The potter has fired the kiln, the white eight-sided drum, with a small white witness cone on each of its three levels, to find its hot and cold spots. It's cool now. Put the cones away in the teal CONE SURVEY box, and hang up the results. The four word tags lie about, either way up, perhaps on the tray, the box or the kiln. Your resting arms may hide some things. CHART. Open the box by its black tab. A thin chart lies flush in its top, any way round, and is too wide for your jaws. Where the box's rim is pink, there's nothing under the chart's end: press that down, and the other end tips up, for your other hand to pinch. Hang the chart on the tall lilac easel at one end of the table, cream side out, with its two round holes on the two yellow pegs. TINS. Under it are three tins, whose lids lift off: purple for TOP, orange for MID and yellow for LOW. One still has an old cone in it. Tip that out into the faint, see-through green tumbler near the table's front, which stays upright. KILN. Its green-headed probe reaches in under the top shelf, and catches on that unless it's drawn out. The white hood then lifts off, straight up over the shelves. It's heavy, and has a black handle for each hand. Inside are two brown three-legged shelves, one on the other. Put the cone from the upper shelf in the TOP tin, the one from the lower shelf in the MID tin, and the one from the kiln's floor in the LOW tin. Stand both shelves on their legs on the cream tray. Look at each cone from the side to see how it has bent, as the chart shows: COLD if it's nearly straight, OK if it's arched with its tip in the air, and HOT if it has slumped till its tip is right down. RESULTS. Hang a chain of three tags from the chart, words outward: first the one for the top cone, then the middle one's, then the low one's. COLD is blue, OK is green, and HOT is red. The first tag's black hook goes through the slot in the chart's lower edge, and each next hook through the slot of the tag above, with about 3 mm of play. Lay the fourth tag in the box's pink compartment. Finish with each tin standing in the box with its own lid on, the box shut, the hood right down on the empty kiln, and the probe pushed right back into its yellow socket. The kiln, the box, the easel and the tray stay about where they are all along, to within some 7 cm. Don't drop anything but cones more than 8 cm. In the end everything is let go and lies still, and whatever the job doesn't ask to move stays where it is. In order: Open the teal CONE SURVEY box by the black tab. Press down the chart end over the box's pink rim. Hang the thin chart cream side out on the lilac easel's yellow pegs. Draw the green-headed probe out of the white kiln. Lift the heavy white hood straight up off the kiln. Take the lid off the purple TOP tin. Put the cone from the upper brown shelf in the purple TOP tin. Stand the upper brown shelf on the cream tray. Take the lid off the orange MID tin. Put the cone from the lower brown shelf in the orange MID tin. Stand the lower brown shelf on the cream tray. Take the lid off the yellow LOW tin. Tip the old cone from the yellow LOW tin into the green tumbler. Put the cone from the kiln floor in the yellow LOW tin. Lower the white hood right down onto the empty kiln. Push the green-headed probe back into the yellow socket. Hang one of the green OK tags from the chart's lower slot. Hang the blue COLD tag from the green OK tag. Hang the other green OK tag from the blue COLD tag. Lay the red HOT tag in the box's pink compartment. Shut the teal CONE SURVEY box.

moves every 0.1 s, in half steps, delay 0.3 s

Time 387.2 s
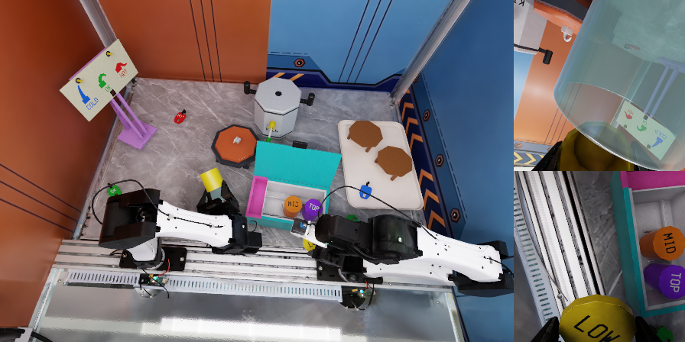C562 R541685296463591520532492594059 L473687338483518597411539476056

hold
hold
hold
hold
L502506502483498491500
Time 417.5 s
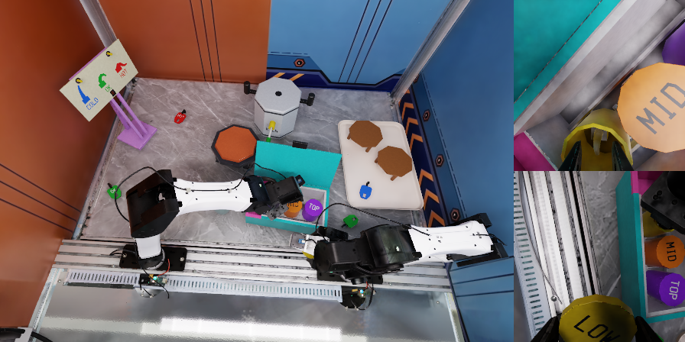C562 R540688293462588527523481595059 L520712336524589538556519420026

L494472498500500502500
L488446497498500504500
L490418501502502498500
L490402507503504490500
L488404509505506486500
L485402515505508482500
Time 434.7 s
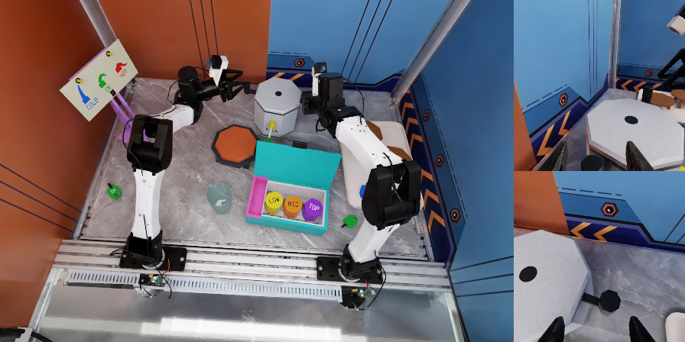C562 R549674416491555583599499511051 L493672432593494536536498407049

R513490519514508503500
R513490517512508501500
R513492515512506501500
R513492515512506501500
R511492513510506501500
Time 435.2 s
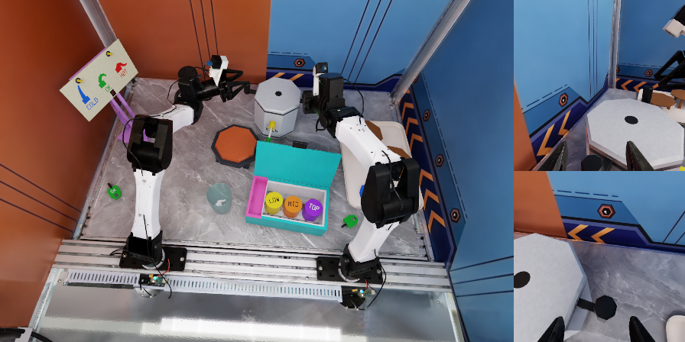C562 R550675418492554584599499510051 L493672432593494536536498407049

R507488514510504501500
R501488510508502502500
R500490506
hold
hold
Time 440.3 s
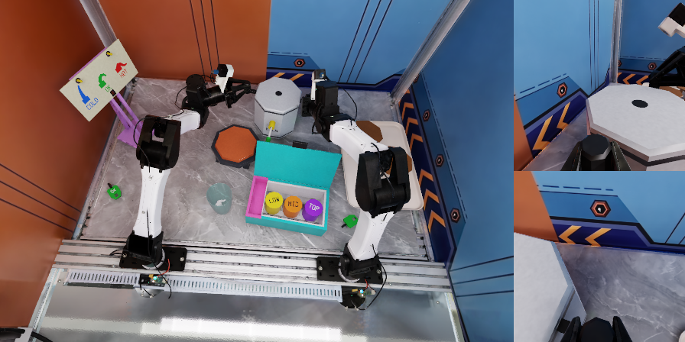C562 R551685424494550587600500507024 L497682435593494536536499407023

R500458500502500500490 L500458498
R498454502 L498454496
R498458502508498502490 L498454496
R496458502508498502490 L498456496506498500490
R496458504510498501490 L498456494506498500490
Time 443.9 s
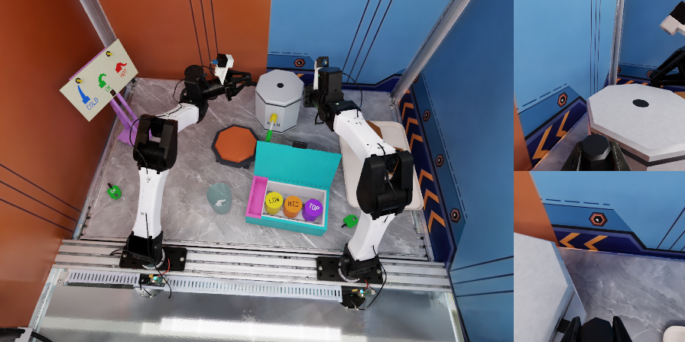C562 R552672424496553585600498506024 L497671436593494537536495407023

R489420479 L487404481
R482434475498500504490 L478416473500500504490
R474450467498502504490 L468434464
R468460462498504506490 L459444456
R459468448498506506490 L448456441498504504490
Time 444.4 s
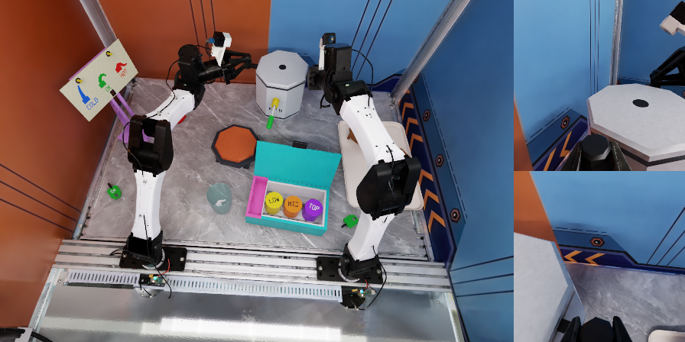C562 R551652423496550586600497506024 L497651435593492536536498407023

R453474443498506506490 L442462433500504504490
R448484437498508504490 L437472426
R448496433498508504490 L435484424
R465508448498508504490 L454496439
R469516448496510504490 L456504440498506504490
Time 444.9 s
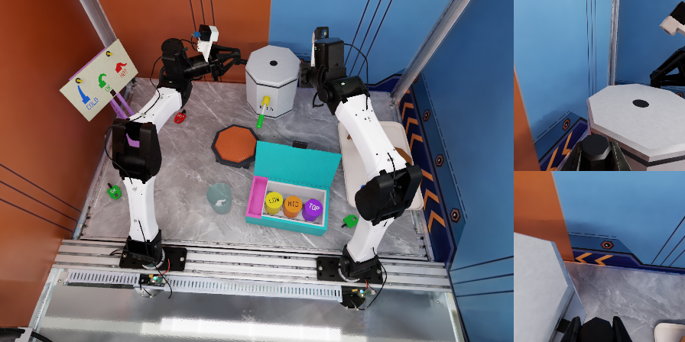C562 R541644415496549587600498506024 L486642426593492537537499407023

R461520446494508504490 L452508439496506504490
R467522456494506504490 L459510446496504502490
R465518452496508504490 L452506441496504502490
R459516446496506504490 L450504437498506502490
R467520454494506504490 L461508444496506502490
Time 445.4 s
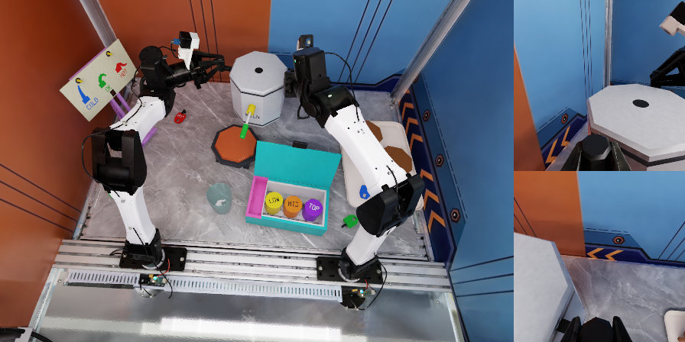C562 R529643404496548587600498506024 L475641416593492536536500407023

R467522454494508504490 L457512444496506504490
R463528454494506504490 L459518446494504504490
R463538452494504502490 L461532446494504504490
R469542458494504502490 L463538450494504502490
R476548467494504502490 L472546464494504502490
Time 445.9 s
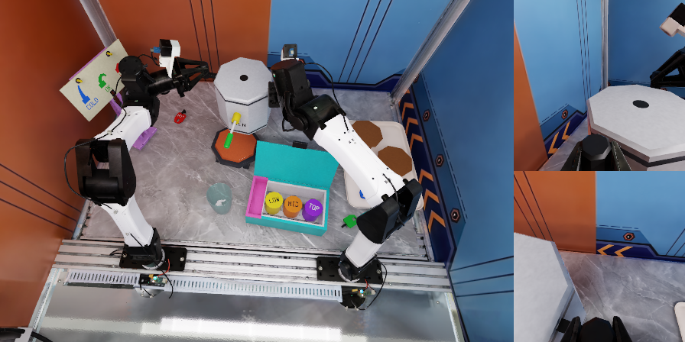C562 R519642394495547588600499506024 L464640406593491536537502407023

R479550477496502502490 L478550473
R485556487 L489556483
R494560492 L495562488
R500564496 L502568494494502502490
R502568498 L504572498494502502490
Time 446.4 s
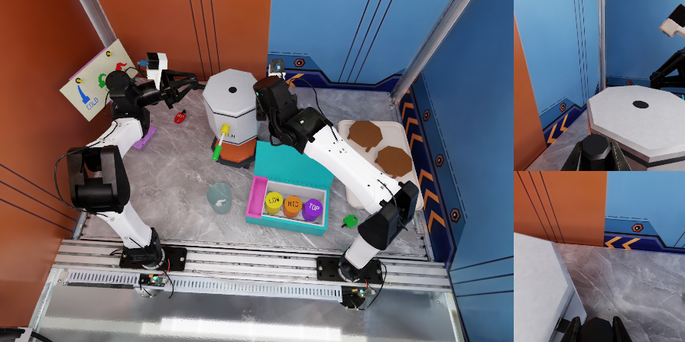C562 R513647389495547588600500506024 L459644400593491536536502407023

R504560500 L504566500492502502490
R504560502494502498490 L504568504490502503490
R506560502492502496490 L504568506488502503490
R506560500492502496490 L504570506488502503490
R508560500492502496490 L504570506486502501490
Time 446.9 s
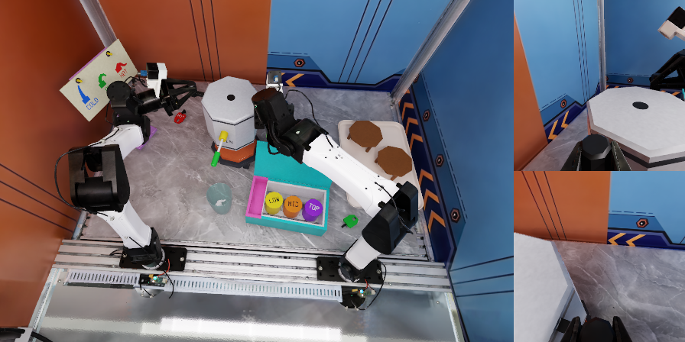C562 R512653388493546589600501507024 L458649399593490536537504407023

R508560500492502494490 L506570506486502501490
R510558499490502495490 L506568506486502501490
R510550497490502495490 L506560504486502503490
R510550497490502495490 L506560504486504503490
R510554497490502495490 L506562504484504503490
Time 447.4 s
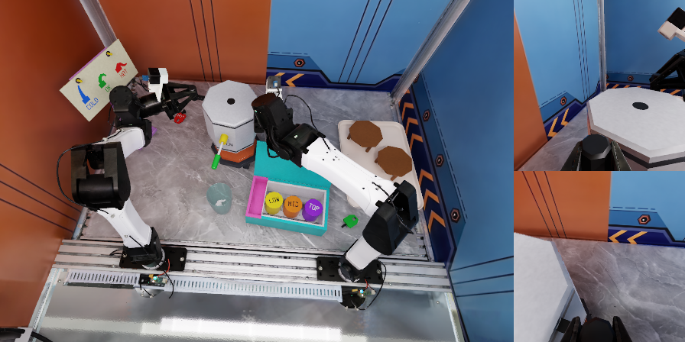C562 R512657388493546589600501507024 L458653399593490536537504407023

R510552497490502495490 L506562504486502503490
R510550497490502493490 L506560504484502503490
R510546497490502493490 L506556504486502503490
R510544497492502492490 L506554504486502503490
R510544497492502492490 L506554504486502503490
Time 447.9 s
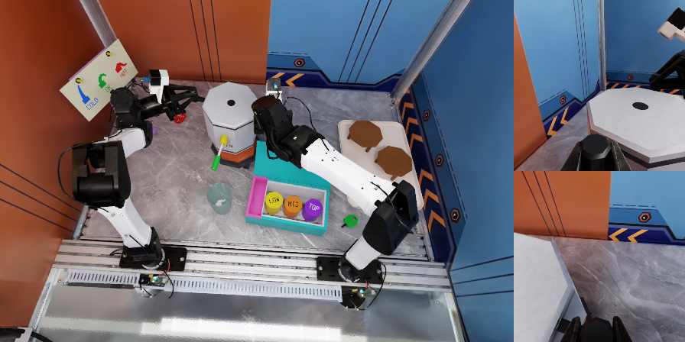C562 R512658388493546589600502507024 L458654399593490536537504407023

R510544497492502492490 L506554504486504503490
R510538497492502492490 L506550504486502501490
R510528499494502492490 L504538506488502501490
R508516502496500492490 L502526504490500501490
R506510504498500494490 L500518504492500500490
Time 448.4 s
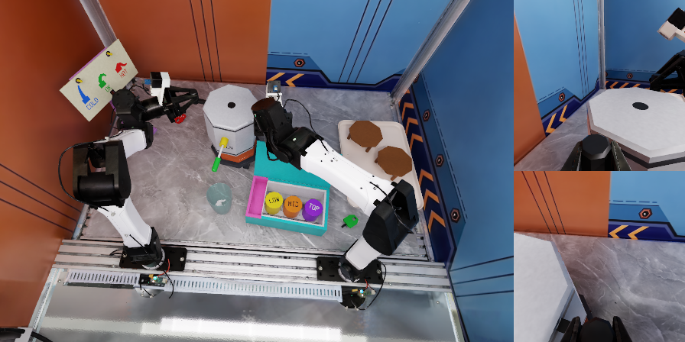C562 R512662387494548588600502506024 L458657399593492536536502407023

R504506502498500494490 L498514504494500500490
R502504502500500494490 L498512504
R504502502500500494490 L498510502
R504500500500500494490 L498506502
R504498500 L498504500
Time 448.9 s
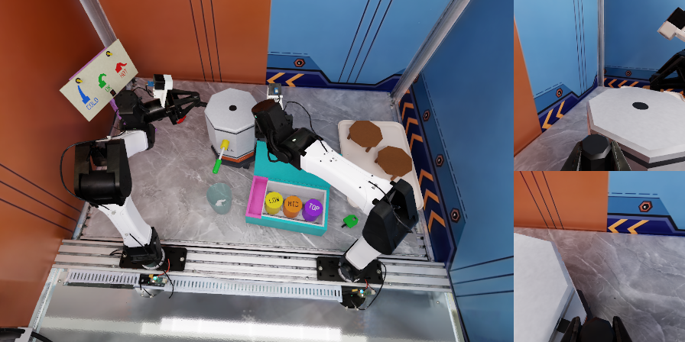C562 R513664387494550587600502506024 L459660399593493536536500407023

R504496500 L498502500
R502496500
R502496500
R502496500
R502496500
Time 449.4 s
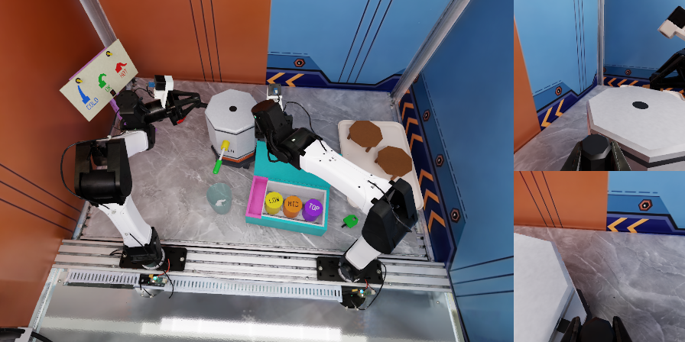C562 R513664387494550586600502506024 L459661399593493535536500407023

R502496500
hold
hold
hold
L500496500
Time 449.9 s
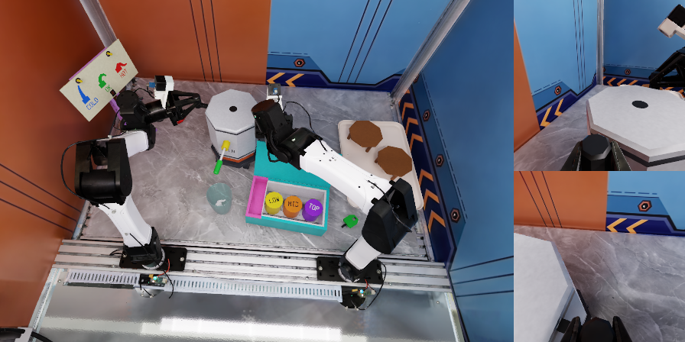C562 R513664388495550587600500506024 L459661399593493535535499406023

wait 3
R500502500 L500498500
R498504500 L500500500
R498508500 L500504500
R498510502 L500506500
R498516502502500502490 L500512500
R498520502 L500518500
R498528502 L498524500
R498530502 L498526500502500500490
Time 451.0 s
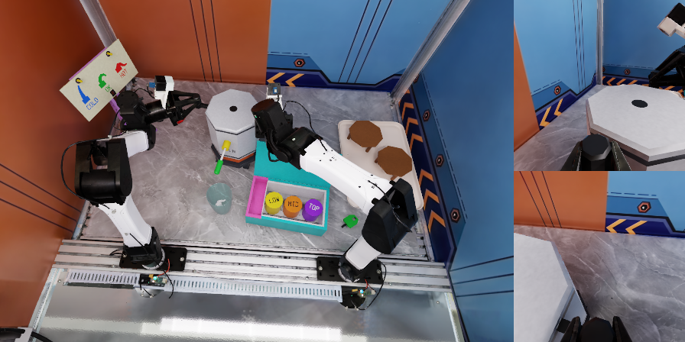C562 R513664388495550587600500506024 L459661399593493535535499406023

R496532502 L498524500
R496530502 L498524502
R496526502 L498518502
R498526502 L498518502
R498526502 L498518500500498500490
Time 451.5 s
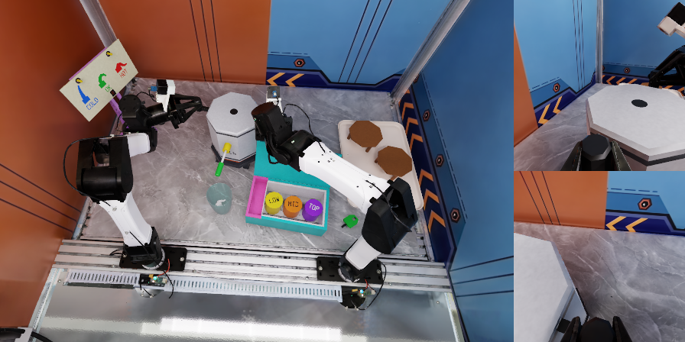C562 R513668387495550586600499506024 L459666399593493535535499406023

R498524500 L498514500
R498522500500500502490 L498512500
R498522500 L498512502
R498522500 L498512502
R500522500 L498512502
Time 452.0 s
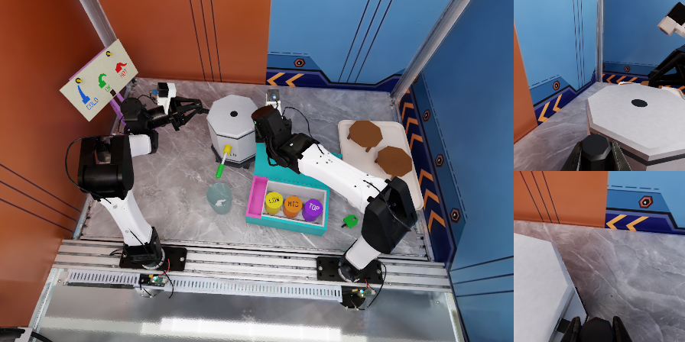C562 R513669388495550587600499506024 L459667399593493535535499406023

R500522500 L498512502
R500522500 L500512500
R500522500 L500512502
R500518500 L500510502
R500514500 L500506502
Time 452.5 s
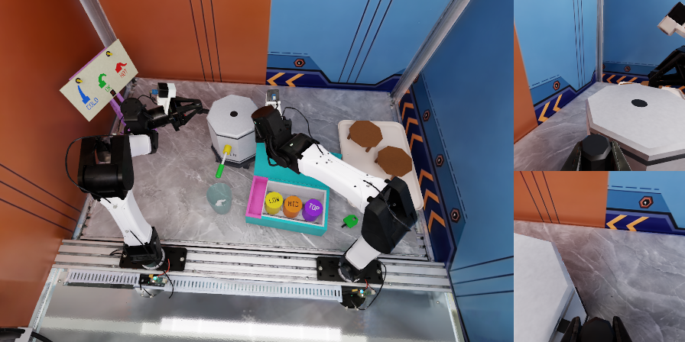C562 R513670388495549587600499507024 L459668399593493535535499406023

R500512498 L500504500
R500510498
R502508500
R502506500
hold
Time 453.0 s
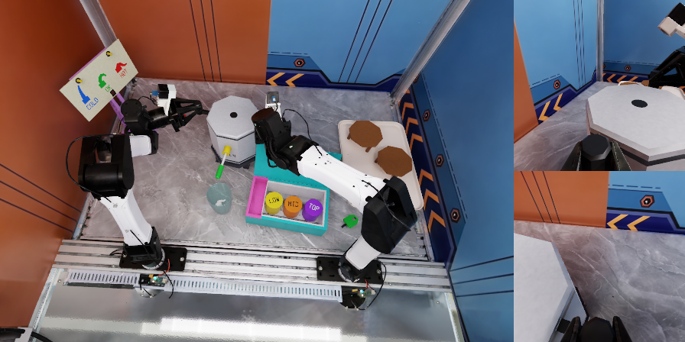C562 R513671388495549587600499507024 L459669399593493535535499406023

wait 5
R502502500498502500523 L500498502500500500523
R502502500498502500523 L500498502500500500523
R500502498498500502520 L500498502502500500520
R490504497496496504500 L500496500506500502500
R486506493496494504500 L500496500508500504500
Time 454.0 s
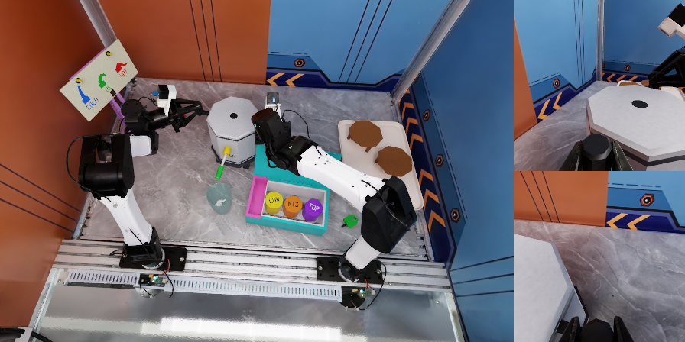C562 R515671388498548588600498504045 L459670399593494535535495406044

R486506493496494504500 L500496500510500503500
R486504495496494504500 L500496500508500504500
R488504495496494504500 L500494500508500502500
R490502497 L500494500506500502500
R492500498 L500494500
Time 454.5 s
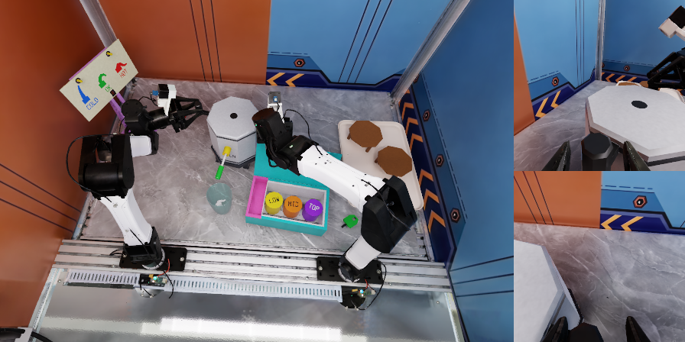C562 R515672388498549587600498504045 L459670399593494535535496406045

R496498498 L500494500
L500496500
L500496500
L500496500
L500496500
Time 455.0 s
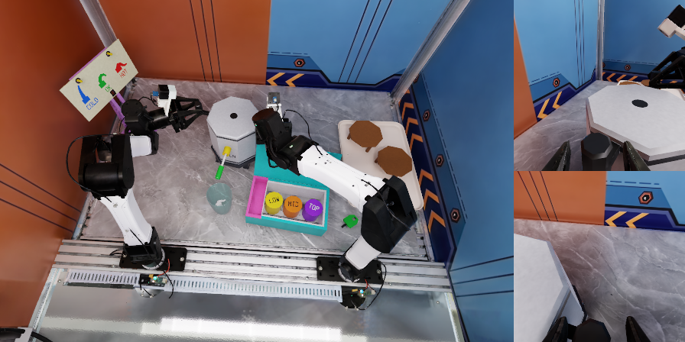C562 R514672388496550586600499506045 L459670399593494535535498406045

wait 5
R505480488498502496500 L490476497496500500500
R512462473496502494500 L478454493492500498500
R507446457494506494500 L472446494486494499500
R505436444492510496500 L466454496480488497500
R488446431490516501500 L470490498468480496500
R479466423488520503500 L472520504462472496500
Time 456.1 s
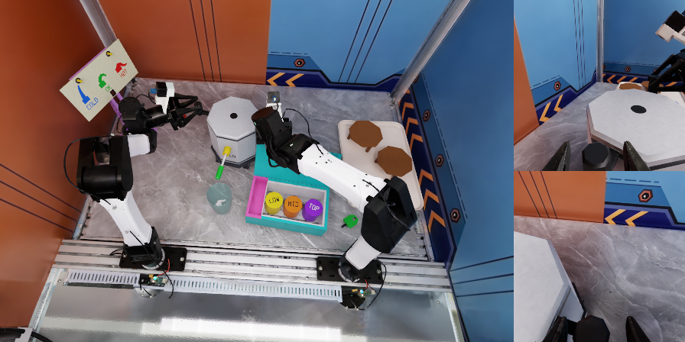C562 R513669385496553585600498506045 L456661398593493537537500407045

R480488427486520501500 L475540510460470496500
R476516433484520497500 L470558504458468498513
R472534440484520495500 L462570500458468498513
R466542438484520495500 L458572495460468500507
R464542438486520497500 L455574491462470500500
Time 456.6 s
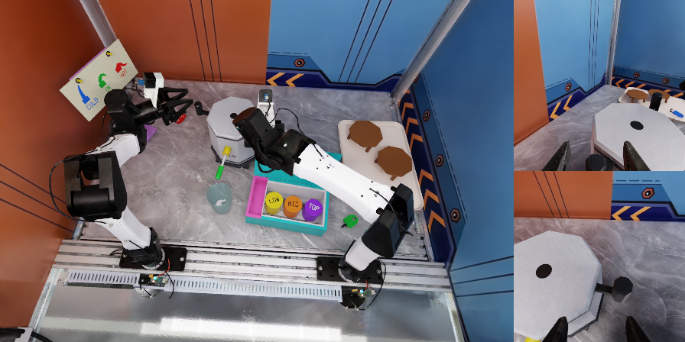C562 R505659373496557582600505501045 L452657397588497548548490413050

R464540440490520499500 L455572487462470502500
R471540444490522499500 L457574485462472502500
R471544444492522498500 L455576481462472502500
R471546446492522498500 L455578477462474502500
R473548448494522496500 L454580475462474502500
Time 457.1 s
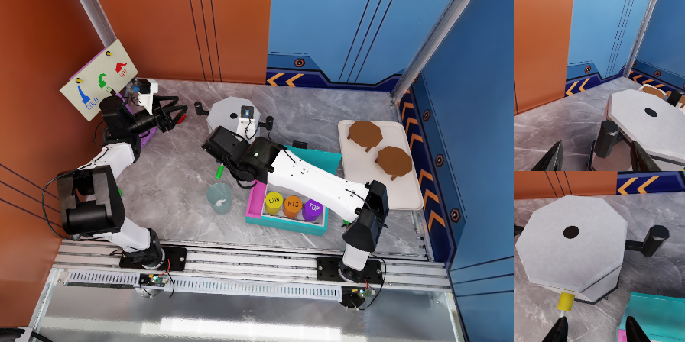C562 R492666360499565576600508495045 L444664395577507564563476427057

R471550452496522496500 L456580473462474502500
R469554456498522496500 L458580470462474504500
R469554458498522496500 L460580466462476504500
R470562468500518492500 L454582463460472504500
R471568478499516490500 L449588455456470505500
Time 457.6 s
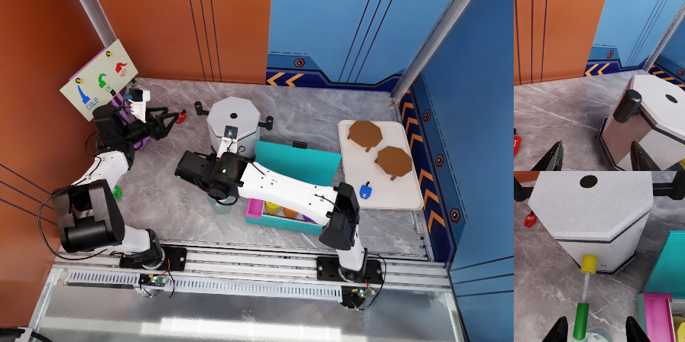C562 R479675348503570572598513484045 L435672391563522574576466445057

R487556489501512488500 L460580462462476502500
R504534496501508488500 L459582456460476504500
R516514499503506488500 L455586451456474505500
R518500501503504488500 L446590439450468505500
R518502501503502488500 L444590433448466507500
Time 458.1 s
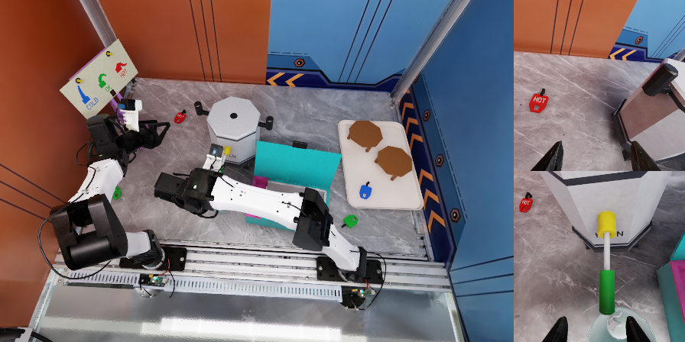C562 R472685344507572569596513477045 L427679387551535579585462463057

R518508501503502486500 L444592427446466505500
R518512501503500484500 L445592423446468505500
R516512501503500486500 L443590419444468503500
R512510501503500488500 L445584419444468503500
R508506500504500492500 L445576419446468503500
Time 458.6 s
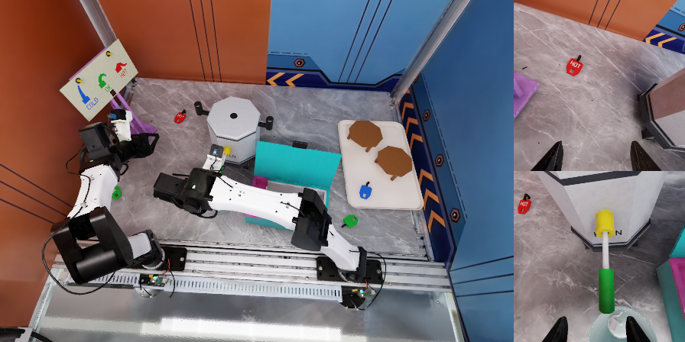C562 R472684344508571570596513476045 L415688378530555577592462491057

R506506500 L443564421448468505500
R502504500 L439552423450468507500
L437544424452468507500
L437544424452468507500
L437548422450468505500
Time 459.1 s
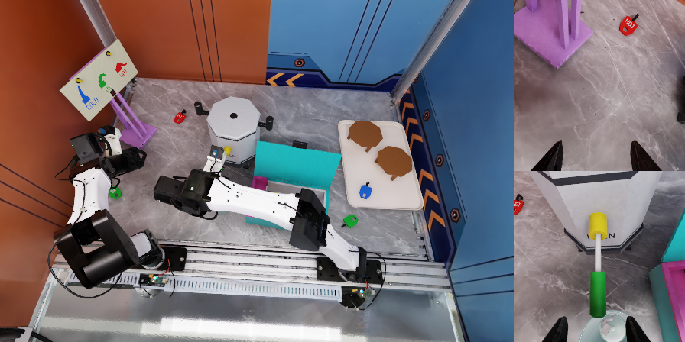C562 R474685344511570571597509476045 L403698366512576563592468522057

L437552426448468503500
L442552429450470501500
L461544442460478500500
L471542450462478498500
L477542457466478498500
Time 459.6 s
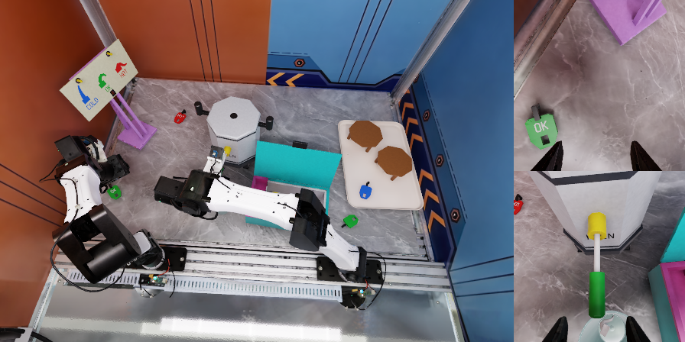C562 R474685344511570571597509476045 L389702355494589545586482547057

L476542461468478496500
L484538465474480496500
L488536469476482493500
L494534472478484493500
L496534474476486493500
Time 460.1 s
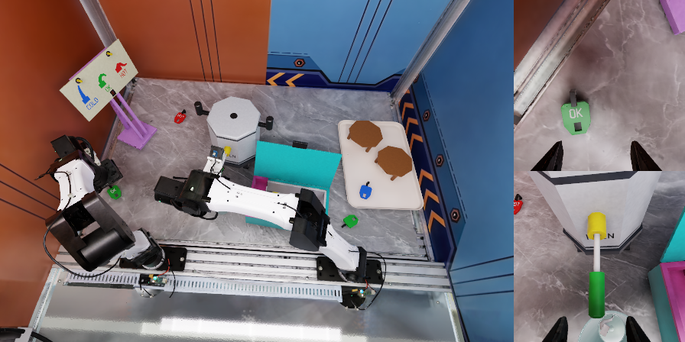C562 R474685344511570571597509476045 L383707350487595530581493558057

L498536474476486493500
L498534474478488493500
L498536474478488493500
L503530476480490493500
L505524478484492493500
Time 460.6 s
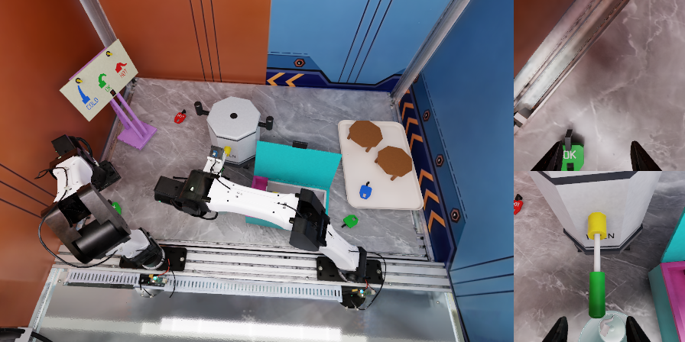C562 R474685344511570571597509476045 L380710349485596522577498563057

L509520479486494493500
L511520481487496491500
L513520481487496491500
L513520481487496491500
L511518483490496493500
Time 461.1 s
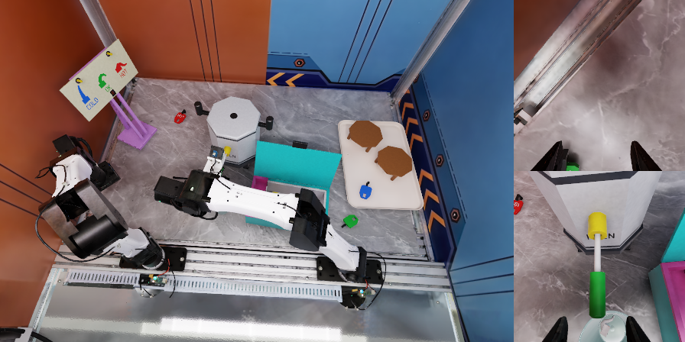C562 R474685344511570571597509476045 L379711348484597519575500566057

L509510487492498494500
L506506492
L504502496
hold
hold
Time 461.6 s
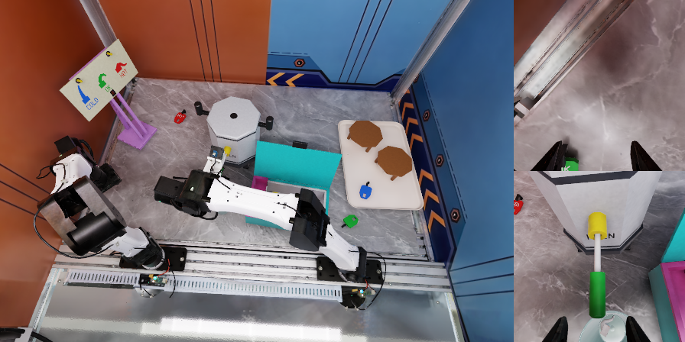C562 R474685344511570571597509476045 L380713346487598513574501567057

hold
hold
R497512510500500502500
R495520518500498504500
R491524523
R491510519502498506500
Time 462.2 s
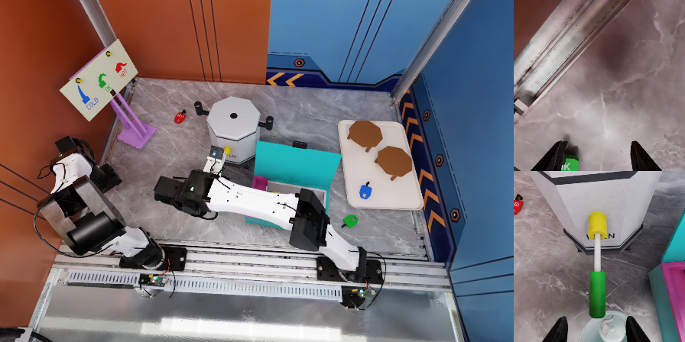C562 R474685344511570571597509476045 L381713346487598513574501567057

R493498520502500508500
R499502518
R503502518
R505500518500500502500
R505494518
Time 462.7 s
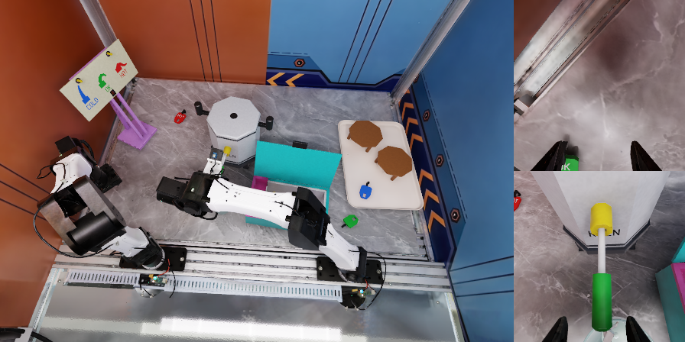C562 R473691347510569571597510476045 L381713346487598513574501567057

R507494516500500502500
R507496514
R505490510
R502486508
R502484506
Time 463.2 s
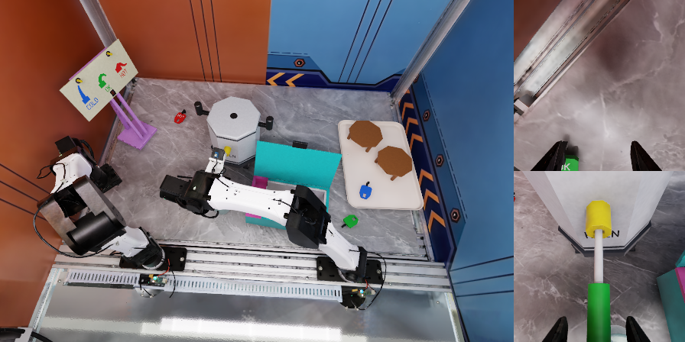C562 R474694349512569571597508476045 L381713346487598513574501567057

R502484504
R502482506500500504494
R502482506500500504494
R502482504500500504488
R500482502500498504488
